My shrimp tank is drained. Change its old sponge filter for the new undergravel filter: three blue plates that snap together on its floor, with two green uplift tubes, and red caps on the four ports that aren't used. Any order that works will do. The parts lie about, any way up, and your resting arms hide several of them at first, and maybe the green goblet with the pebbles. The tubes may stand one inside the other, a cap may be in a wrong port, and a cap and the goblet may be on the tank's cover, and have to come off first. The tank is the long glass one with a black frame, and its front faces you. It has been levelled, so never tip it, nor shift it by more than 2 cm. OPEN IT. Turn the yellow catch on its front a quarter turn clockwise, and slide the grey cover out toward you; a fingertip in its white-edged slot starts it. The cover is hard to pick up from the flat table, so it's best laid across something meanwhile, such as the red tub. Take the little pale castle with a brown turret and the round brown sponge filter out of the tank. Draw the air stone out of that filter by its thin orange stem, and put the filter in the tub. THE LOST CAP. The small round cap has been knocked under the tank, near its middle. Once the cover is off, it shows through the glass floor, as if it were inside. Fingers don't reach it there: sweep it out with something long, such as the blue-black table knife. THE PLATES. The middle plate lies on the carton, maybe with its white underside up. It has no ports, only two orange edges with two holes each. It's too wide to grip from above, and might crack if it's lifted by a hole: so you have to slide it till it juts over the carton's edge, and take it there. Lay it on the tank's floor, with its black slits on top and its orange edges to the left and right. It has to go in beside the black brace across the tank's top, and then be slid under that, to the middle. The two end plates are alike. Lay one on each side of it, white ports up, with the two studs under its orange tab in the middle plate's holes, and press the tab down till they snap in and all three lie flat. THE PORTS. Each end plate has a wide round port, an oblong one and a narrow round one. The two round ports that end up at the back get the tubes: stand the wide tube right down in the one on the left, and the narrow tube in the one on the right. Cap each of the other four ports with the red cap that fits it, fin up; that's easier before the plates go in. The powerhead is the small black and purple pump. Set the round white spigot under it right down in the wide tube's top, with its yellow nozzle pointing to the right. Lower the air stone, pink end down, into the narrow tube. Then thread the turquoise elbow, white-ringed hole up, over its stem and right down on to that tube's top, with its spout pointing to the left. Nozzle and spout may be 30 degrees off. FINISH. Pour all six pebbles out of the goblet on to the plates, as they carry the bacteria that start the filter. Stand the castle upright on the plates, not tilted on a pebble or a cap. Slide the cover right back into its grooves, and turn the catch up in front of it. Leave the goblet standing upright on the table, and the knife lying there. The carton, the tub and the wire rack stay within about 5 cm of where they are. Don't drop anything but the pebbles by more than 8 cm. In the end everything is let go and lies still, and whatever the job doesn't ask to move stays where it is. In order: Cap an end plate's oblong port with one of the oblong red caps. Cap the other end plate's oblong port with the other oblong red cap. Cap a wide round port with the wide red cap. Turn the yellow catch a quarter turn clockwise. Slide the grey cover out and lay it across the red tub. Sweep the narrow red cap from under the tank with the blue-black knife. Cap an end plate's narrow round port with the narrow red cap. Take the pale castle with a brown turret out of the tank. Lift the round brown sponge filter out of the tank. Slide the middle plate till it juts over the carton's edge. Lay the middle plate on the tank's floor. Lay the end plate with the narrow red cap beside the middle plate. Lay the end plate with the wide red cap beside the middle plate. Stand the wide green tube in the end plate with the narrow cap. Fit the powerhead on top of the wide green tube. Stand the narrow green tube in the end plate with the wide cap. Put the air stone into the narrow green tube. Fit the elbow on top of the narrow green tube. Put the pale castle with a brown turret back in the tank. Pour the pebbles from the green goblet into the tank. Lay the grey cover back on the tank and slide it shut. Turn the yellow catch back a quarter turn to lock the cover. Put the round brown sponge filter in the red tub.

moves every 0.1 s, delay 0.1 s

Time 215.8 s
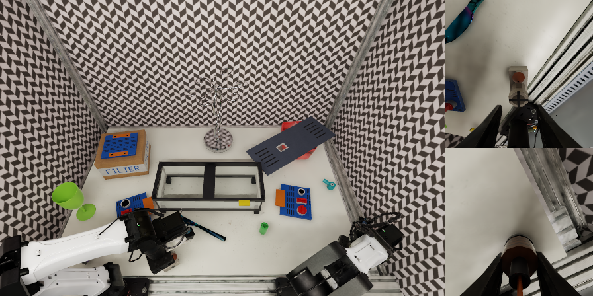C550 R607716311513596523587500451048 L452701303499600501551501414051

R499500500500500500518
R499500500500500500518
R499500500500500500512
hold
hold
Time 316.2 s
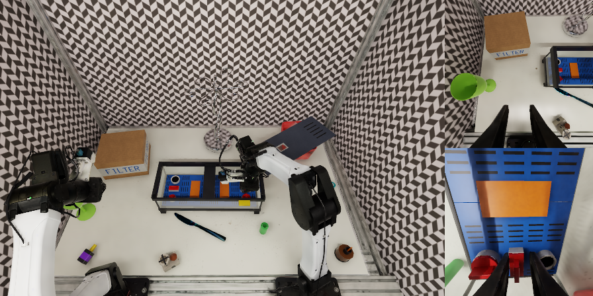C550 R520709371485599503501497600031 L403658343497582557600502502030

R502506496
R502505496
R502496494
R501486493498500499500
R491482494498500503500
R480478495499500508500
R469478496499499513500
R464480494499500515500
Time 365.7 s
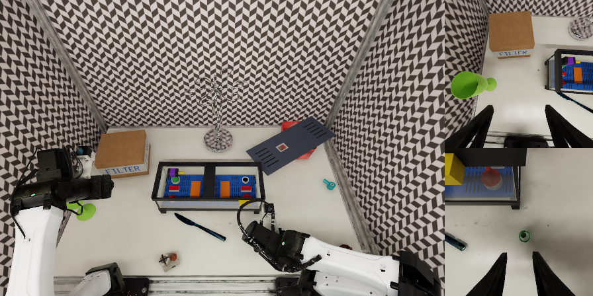C550 R536706326496582557600504502040 L401658344493583556600502510077

R505498506504501497500 L510497497501508499500
R507498505504502496500 L509497499501506499500
R506499504503501497500 L507496499501504499500
R505499503502501497500 L506496499
R504500501 L504496499
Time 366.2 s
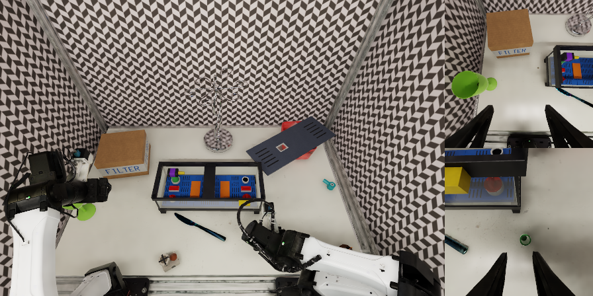C550 R536706327497580560600503502040 L402658343497583555600501504077

L503495500
L502495500
L501495501
L500495501
L500496500
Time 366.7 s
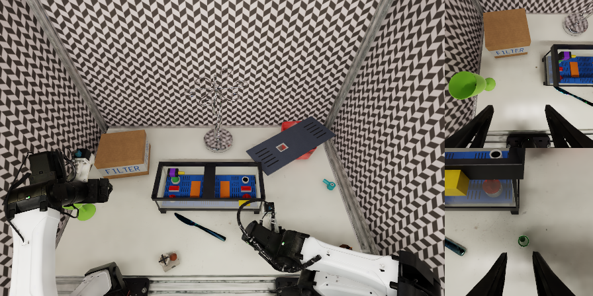C550 R537706328498580561600502501040 L403658342498583555600500503077

L500498500
hold
hold
hold
hold
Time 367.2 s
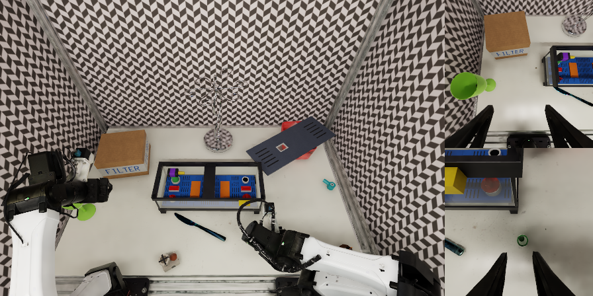C550 R537706328498580560600501501040 L403657342498583556600501502077

R499505507500499502500
R499508512
R498510513501498502500
R494510511501497503500
R492508509501496504500
R492507509500497504500
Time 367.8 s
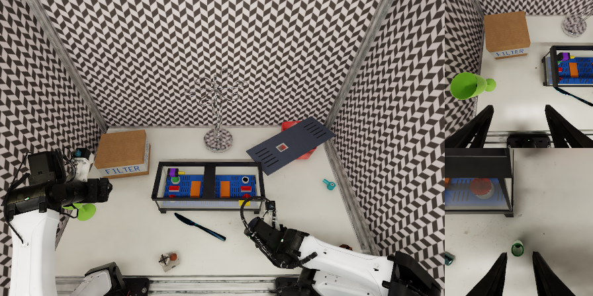C550 R539709331500579561600500500040 L403657342498583556600501502077

R492505506500497504500
R492505505500497503500
R494506504500498503500
R495508504
R496508504499499502500
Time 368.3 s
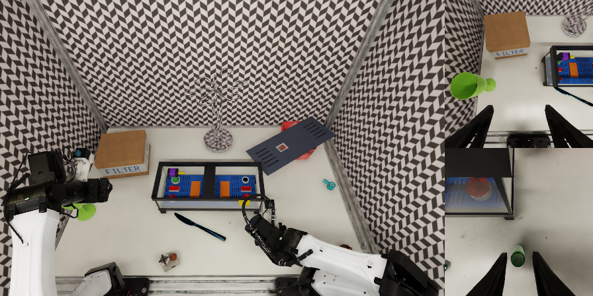C550 R539711333500579561600500500040 L403657342498583556600501502077

R495505503499498503500
R494502503500498503500
R493501501500498503500
R494501501500498503500
R494501500499498503500
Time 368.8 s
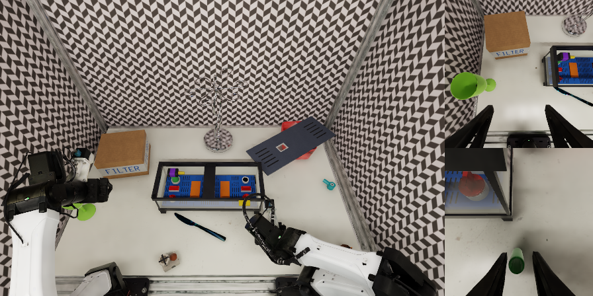C550 R540713334501579561600499500040 L403657342498583556600501502077

R495501500499499503500
R496501500
R497501500
hold
hold
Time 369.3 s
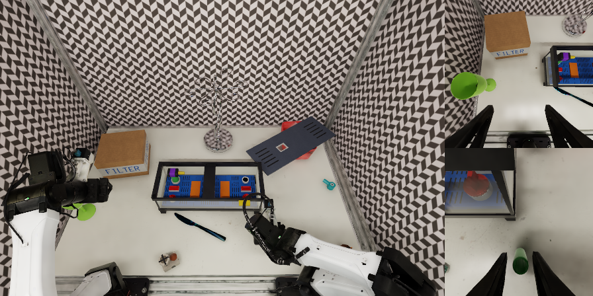C550 R538713334498580560600502501040 L403657342498583556600501502077

hold
R501500500500500500494
R501500500500500500494
R501500500500500500488
R500499500501500500488
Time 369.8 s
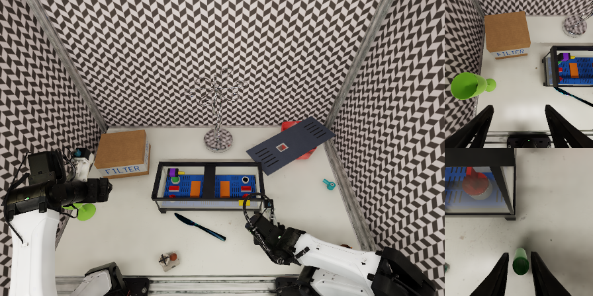C550 R538713334498580560600502501033 L403657342498583556600501502077

R500499500501500500488
R500499500501500500488
R500498501501500500488
R500498501501500500489
R500498501501500500494
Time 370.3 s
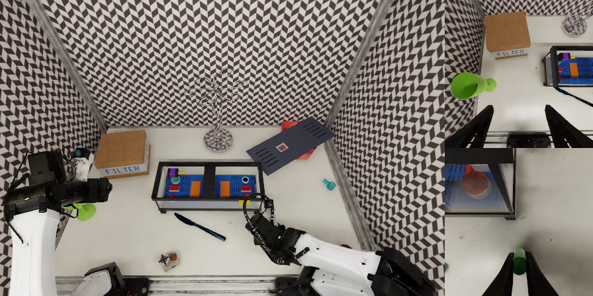C550 R538713334498580560600502501019 L403657342498583556600501502077

R500499501501500500494
R500499501500500500494
R500500501500500499504
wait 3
R503487498499501498500
R506474496498501497500
R503453501499503498500
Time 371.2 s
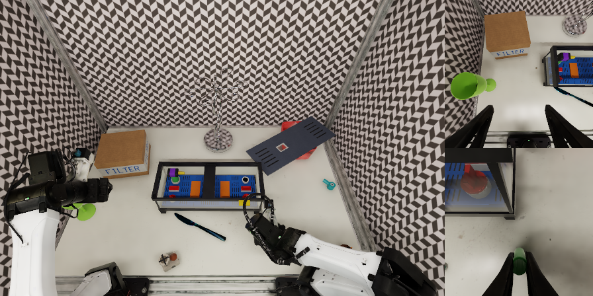C550 R539712334499581559600501501019 L403657342498583556600501502077

R500438505499506499500
R498431508498509498500
R499430508497511496500
R498432513497512496500
R497434517497512497500
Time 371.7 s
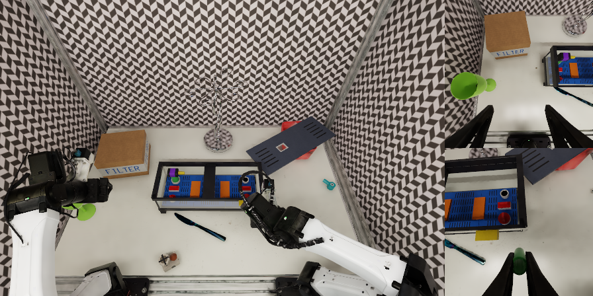C550 R533685339500579562600504495019 L403657342498583556600501502077

R493449532498511498500
R490463545498511499500
R489491558498510498500
R485508565499508499500
R484521565500505500500
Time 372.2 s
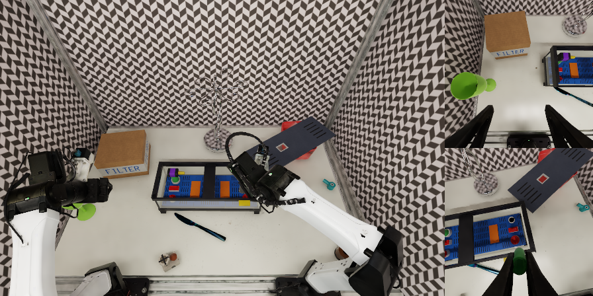C550 R528669357510579560598503480019 L403657342498583556600501502077

R480524566501503502500
R481525552503501504500
R482526540504500505500
R486528522503499505500
R490534513502499505500
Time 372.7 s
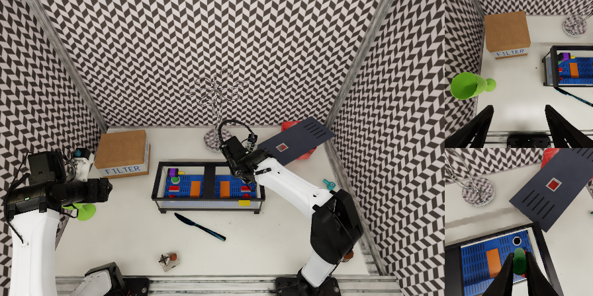C550 R523681378515579560597500474019 L403657342498583556600501502077

R495540505499499503500
R497542502498500502500
R496528502
R495515502
R495505503500499503500
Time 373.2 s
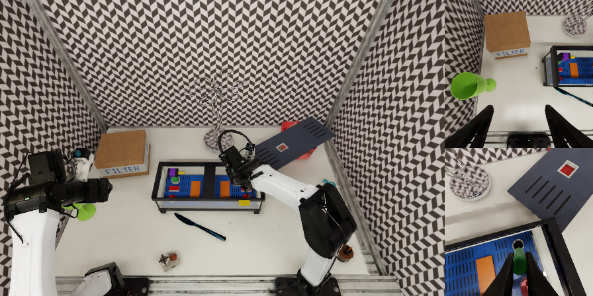C550 R523694379516579559597500475019 L403657342498583556600501502077

R495503502
R497504500
R497505499
R498505499
R499504499
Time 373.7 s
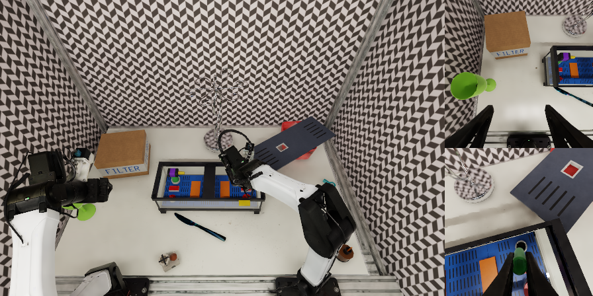C550 R522694379513579560597502475019 L403657342498583556600501502077

R500504499
R501503499
R501502499
hold
hold
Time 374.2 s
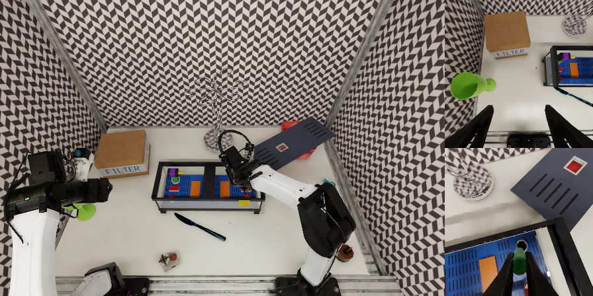C550 R522695379513580559597503475019 L403657342498583556600501502077

hold
R502501502502501497500
R503501504504501493500
R504502505506501490500
R505501505507501488500
R503501504507500489500
R501500503507500489500
R500498503506500492500
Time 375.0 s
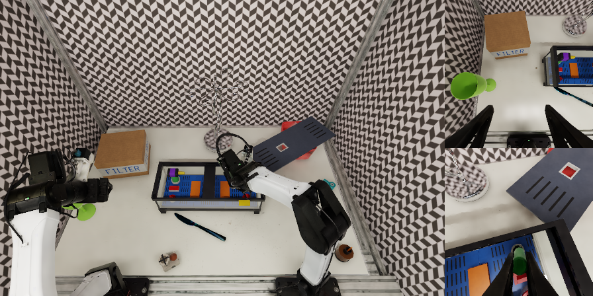C550 R524697380521576561597494475019 L403657342498583556600501502077

R500496503505500494500
R500494502504500496500
R500494501503500497500
R500495500503500497500
R499496500503500497500
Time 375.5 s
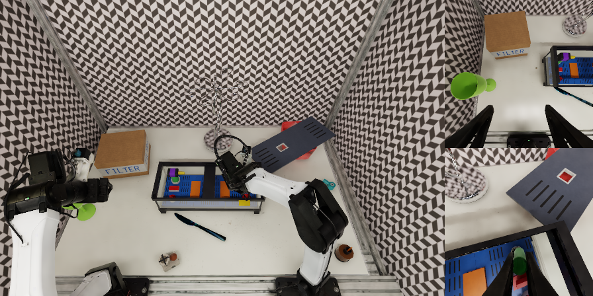C550 R524698381524574563596491474019 L403657342498583556600501502077

R499496500502500498500
R499497500
R500498500
hold
R499501500
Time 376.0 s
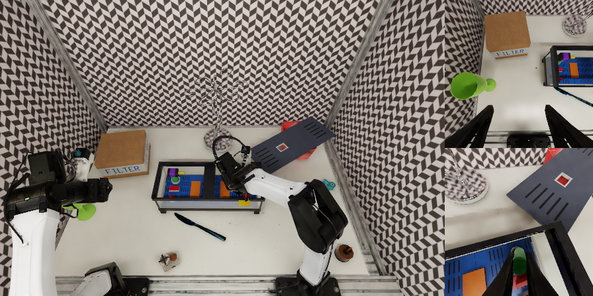C550 R524697381525572565596489474019 L403657342498583556600501502076

R499503501
R499504500
R499506500
R500506500
R500506499
R500505499
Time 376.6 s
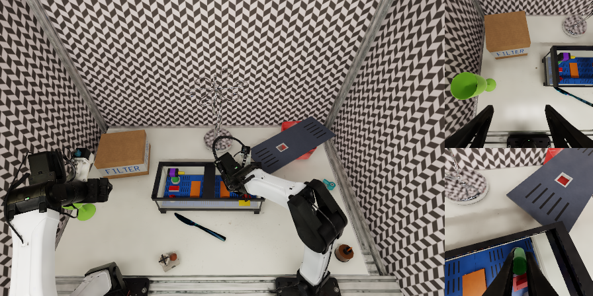C550 R524697381525572565596490474019 L403657342498583556600501502076

R500504500
R500503500
R500503500
R500503499
R500503499
hold
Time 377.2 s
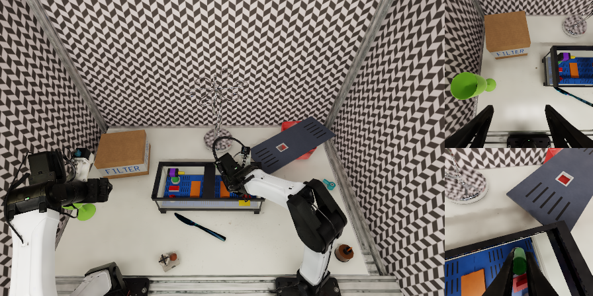C550 R524698381525572565596490474019 L403657342498583556600501502076

hold
R498501499
R497502498
R495502497
R494501496
R495501497
R497500498
hold
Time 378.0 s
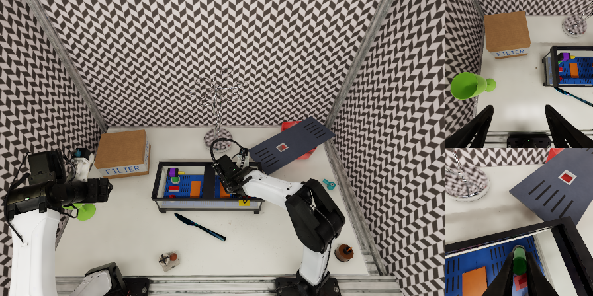C550 R522699380525572565596489476019 L403657342498583556600501502076

R499498499
R499498499
R499498499
R499498499
R499498499
R498498500
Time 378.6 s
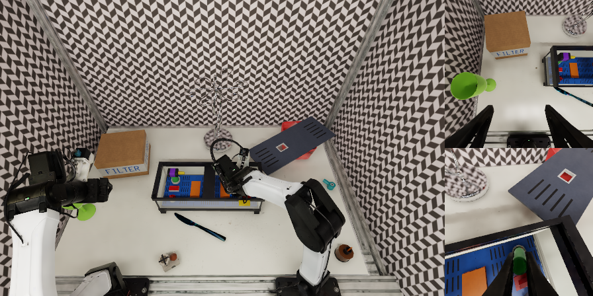C550 R523699380525572565596489474019 L403657342498583556600501502076

R498498500
R498498500
R499499501
hold
hold
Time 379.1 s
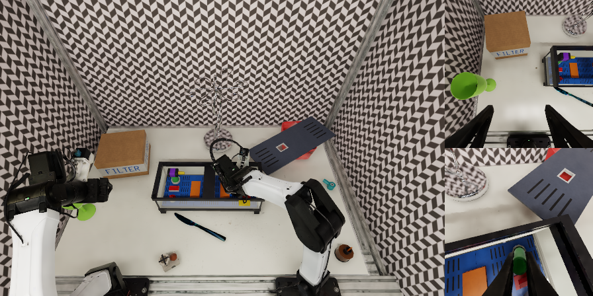C550 R522699380526572565596489474019 L403657342498583556600501502076

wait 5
R499501501498499505500
R499502501495499509500
R500502502493499512500
R500501503493499514500
R500501503494498513500
R501500503497499511500
R501497503499499508500
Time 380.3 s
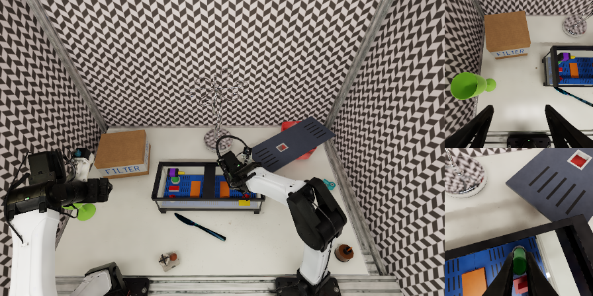C550 R523702381518579559597496475019 L403657342498583556600501502076

R501498503500499506500
R500500502501499504500
R501502502502499504500
R501505502501499503500
R501506501501499503500
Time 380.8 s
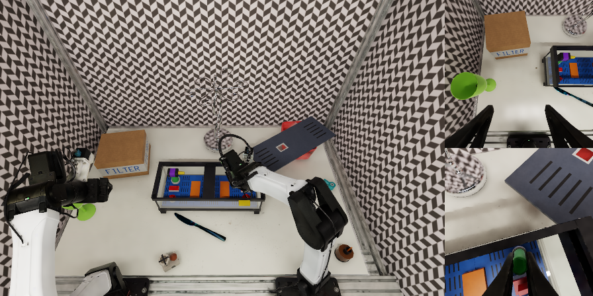C550 R523702381516580558597499475019 L403657342498583556600501502076

R501505501501499503500
R501505500500500503500
R502505500
R502505500
R502505500
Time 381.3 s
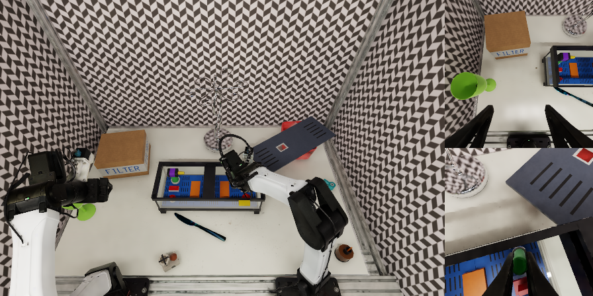C550 R523702381516580558597499475019 L403657342498583556600501502076

R502505499
R502505499
R502505499
R502505499500500502514
R502505499500500502511
R502504499500500502507
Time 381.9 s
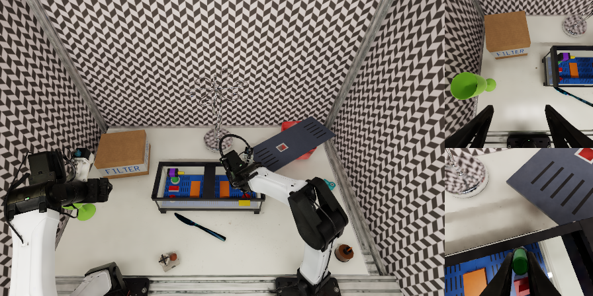C550 R523703381514580558597501475026 L403657342498583556600501502076

R504500500
R504498501
R503498500
R504484497499500498500
R505469494498500497500
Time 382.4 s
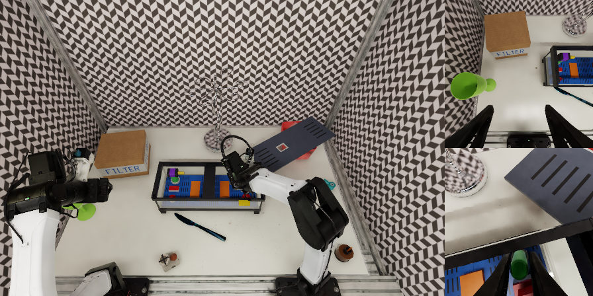C550 R523705381513580558597502475030 L403657342498583556600501502076

R504451495
R502436499
R505441495500501500494
R511455488498502499494
R528472471493505498495
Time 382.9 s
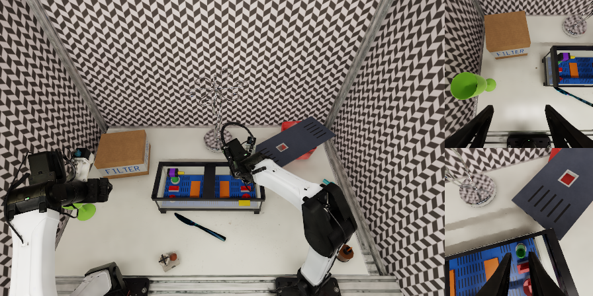C550 R523687381512580559597504475026 L403657342498583556600501502076

R540479460490509498500
R552478448489512499500
R560479438487514499500
R563483433486514499500
R563485432485515499500
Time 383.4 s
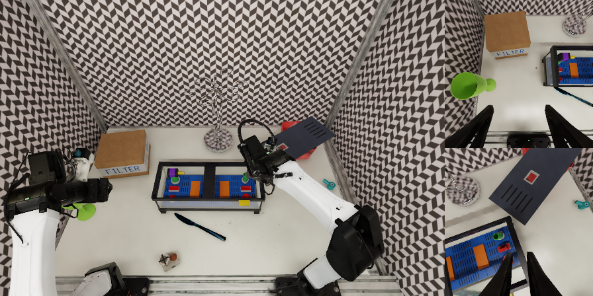C550 R540676367518584551593502464023 L403657342498583556600501502076

R562493432485514499500
R561498432486513500500
R560508432487512501500
R558513434489511502500
R554522438491508502500
